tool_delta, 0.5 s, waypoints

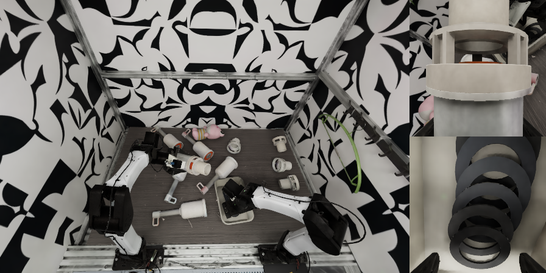R 177 872 281, -4 99 10, 95 1 31, 80. L -66 698 436, 88 45 11, -21 60 -77, 71. Camera 900, 3 76 65, 100 -4 0

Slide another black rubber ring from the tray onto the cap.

R499501509499499502501 L500500499500500500487
